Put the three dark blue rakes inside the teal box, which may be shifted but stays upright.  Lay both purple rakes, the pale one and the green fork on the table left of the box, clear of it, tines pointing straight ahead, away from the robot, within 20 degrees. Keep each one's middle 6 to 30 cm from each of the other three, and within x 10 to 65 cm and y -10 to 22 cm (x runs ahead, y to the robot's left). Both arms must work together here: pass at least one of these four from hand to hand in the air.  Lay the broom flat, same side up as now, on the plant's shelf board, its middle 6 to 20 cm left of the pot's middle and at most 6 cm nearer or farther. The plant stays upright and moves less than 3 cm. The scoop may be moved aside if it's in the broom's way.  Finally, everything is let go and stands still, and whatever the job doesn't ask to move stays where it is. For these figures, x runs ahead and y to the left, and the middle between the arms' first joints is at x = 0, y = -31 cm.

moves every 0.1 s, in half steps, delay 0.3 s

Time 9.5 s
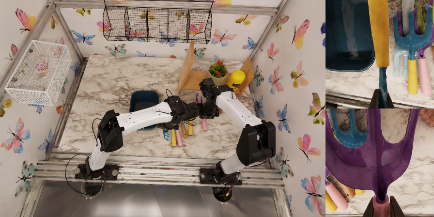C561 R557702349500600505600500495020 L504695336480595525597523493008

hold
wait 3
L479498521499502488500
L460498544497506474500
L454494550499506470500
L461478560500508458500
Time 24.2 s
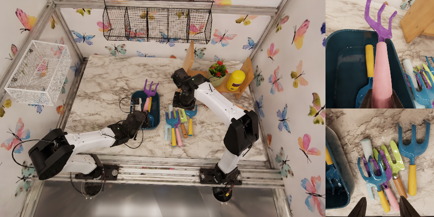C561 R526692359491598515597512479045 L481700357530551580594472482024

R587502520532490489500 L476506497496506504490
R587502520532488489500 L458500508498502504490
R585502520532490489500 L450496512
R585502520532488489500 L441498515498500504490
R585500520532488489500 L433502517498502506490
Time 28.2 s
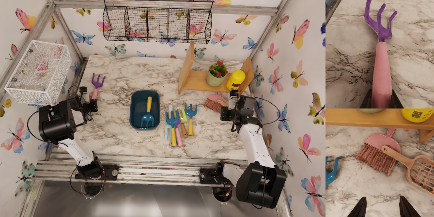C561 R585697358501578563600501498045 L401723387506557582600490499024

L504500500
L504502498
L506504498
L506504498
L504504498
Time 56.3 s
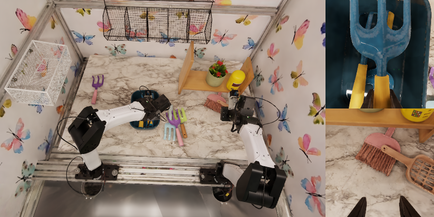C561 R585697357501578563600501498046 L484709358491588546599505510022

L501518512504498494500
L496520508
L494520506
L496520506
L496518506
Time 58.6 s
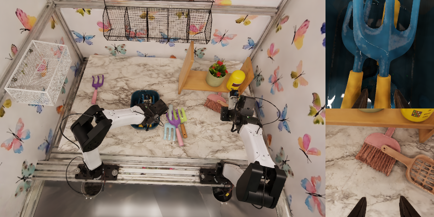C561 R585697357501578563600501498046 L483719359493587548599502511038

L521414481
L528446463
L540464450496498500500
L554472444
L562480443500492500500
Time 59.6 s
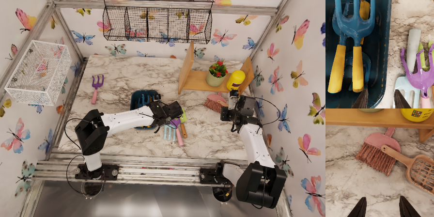C561 R585697357501578563600501498046 L499703348496588547600500509038

L503492486502492504500
L521494477502492504500
L546498460504494504500
L562510445502494502500
L559518437502494504500
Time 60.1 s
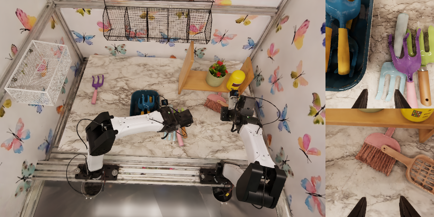C561 R585697357501578563600501498046 L506703341495589546599500511038

L546518448502492504500
L527510467502492504500
L519508475502492502500
L517506477502492502500
L519508475504494502500
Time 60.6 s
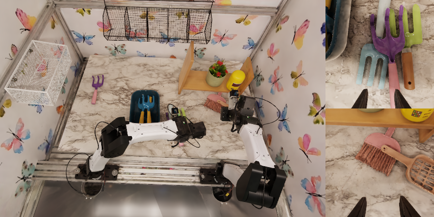C561 R585697357501578563600501498046 L519707332495589545599500511038

L519512473502496504500
L513510477502496504500
L511506483502496504500
L507504486
L507502484
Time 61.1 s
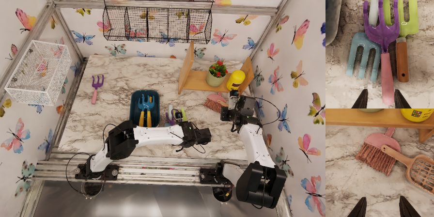C561 R585697357501578563600501498046 L523709328494589545599499514038

L507504482
L507504484
L503502488
L500500492
L498498494
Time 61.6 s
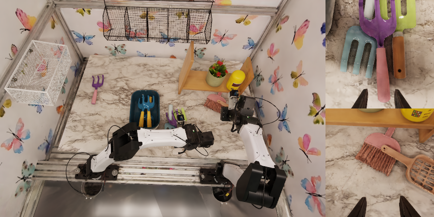C561 R585697357501578563600501498046 L526711326494589545599499515038

L498496494
L496498494
L496498496
hold
hold
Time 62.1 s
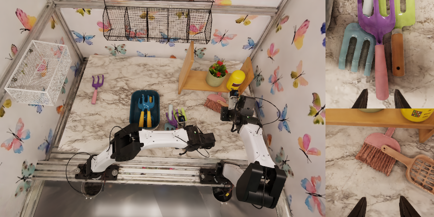C561 R585697357501578563600501498046 L526711324493589545599500515038

hold
hold
hold
L502528500500494500500
L502554498500488500500
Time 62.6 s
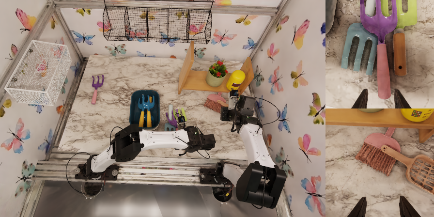C561 R585697357501578563600501498046 L526711324492589546599501515038

L502572500500486500500
L500576504500490498500
L498560506500494496500
L498546508
L502530510
L502526508
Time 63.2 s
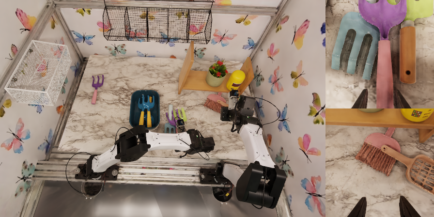C561 R585697357501578563600501498046 L526721324488588545598503521038

L498520506
L494518506
L492514506500498502494
L492512506500498502494
L490512506500498502488
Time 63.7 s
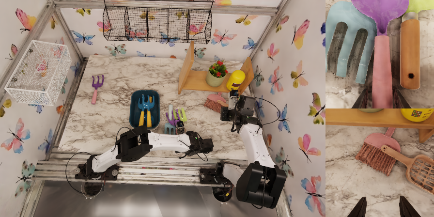C561 R585697357501578563600501498046 L527725324490588546598500521038

L492510504500498502488
L492508504498498502488
L492508502498498502488
L492508502498498502494
L492508502498498502494
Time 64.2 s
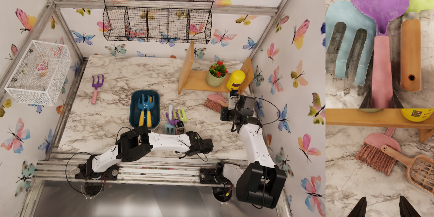C561 R585697357501578563600501498046 L527725324490588546598500521024

L492490502498498502494
L492472502498500502504
L488432503
L486392503
L480354501
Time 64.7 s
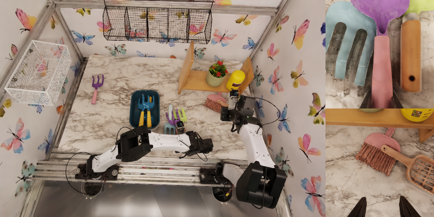C561 R585697357501578563600501498046 L527725325490588546598500521024

L474328499500502492500
L476356497500502492500
L484398495500504494500
L494442494
L498464492
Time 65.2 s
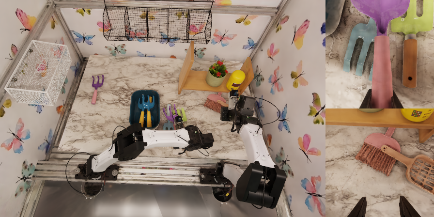C561 R585697357501578563600501498046 L522712326486588546597503523024

L502466492498504496500
L504466492498504494500
L508466494500504494500
L508470494500504492500
L506474496500502492500
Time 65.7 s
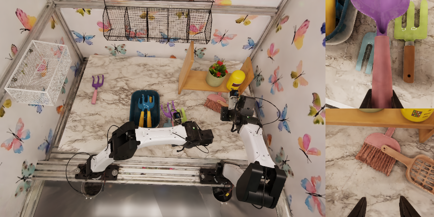C561 R585697357501578563600501498046 L520706327485588545597504523024

L502484498
L502496498
L502506498
L502508500
L502508500
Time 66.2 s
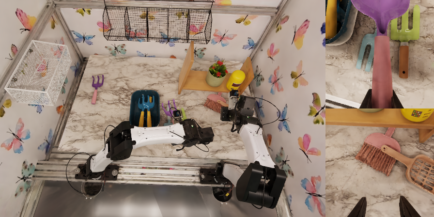C561 R585697357501578563600501498046 L521701326489588545597500522024

L502508500
L502508500
L502506500
L502506500
L502506500
L502506500
R472506497502502502500 L474506507500502502500
R442512497 L447508514
R420516496502502504500 L423504521500504502500
R420512498502508504500 L419484530502504494500
R428508499504514504500 L425474533503506488500
R432508501506516504500 L429478531504506490500
R432508501504516506500 L429486527504508492500
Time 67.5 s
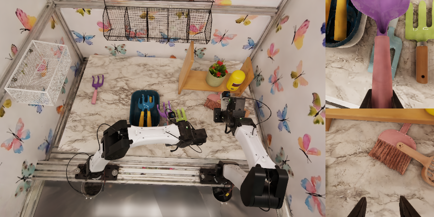C561 R575700357496579562600503502046 L512705327485589544598506521024

R432508501504518506500 L427492525502508494500
R432506503504518504500 L425494523502508496500
R446500506506518504500 L425492523502508494500
R462492510508518504500 L423492521502510494500
R475484515510516504500 L425494517502510496500
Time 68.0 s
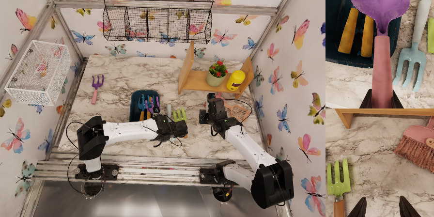C561 R557702355494579562600506502046 L495703332489589545598503518024

R475480517510514504500 L425494515502510496500
R475480517508510502500 L423496513502510496500
R475484515508510502500 L424498511502510496500
R454488512508508502500 L422496509502510496500
R434494509508508504500 L426498507502510496500
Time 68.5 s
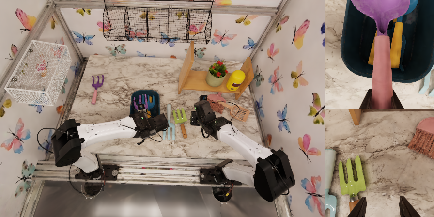C561 R549704354496579561600507498046 L479702335490589545599503515024

R420496512508510506500 L424500507502510498500
R421500514508512506494 L424502505502510498500
R423504515510514508494 L424502505502512498500
R425508513510514508500 L426502503502512498500
R425512513510514508493 L426504503502514498500
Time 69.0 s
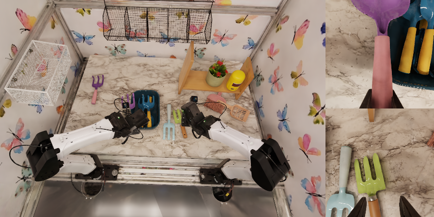C561 R537705353495579561600508499046 L462702336492589545599502513024

R423514513510514508494 L426508501502516498500
R423516513510514508500 L428512501500516498500
R449506514510512506500 L430514501502518498500
R477496515510512506500 L434516501502520498500
R497486514510510504500 L438518503502520498500
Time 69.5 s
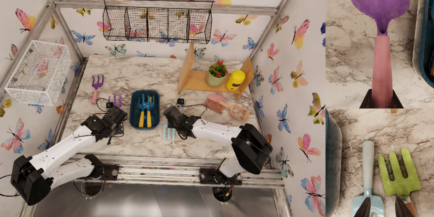C561 R519711353494579561599511496035 L442702336493589545599502512024

R501486514510508502500 L440518503504522498500
R501488512508506500500 L442520505506524498500
R500488510508504498500 L444522506508526496500
R500490508506504498500 L444524508508528498500
R498492504 L445522512512530497500
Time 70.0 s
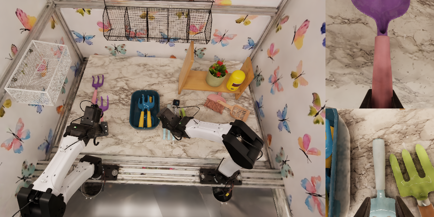C561 R515713354494578563599514493035 L425705335493590543599502512024

R498496502 L447522514512530497500
L445526514514530497500
R500504498 L447526518514530499500
R500504498 L449524518516528501500
R500504498 L469510523518526503500
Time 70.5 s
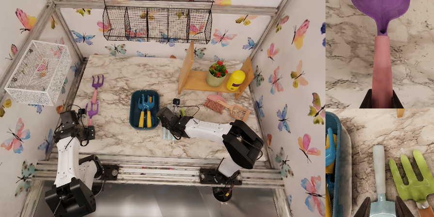C561 R515711355495575566599514491035 L409711331495591540599501511024

L479514525518522503500
L485516523518518503500
L487520521516512501500
L491520516514508501500
L495514520516508501500
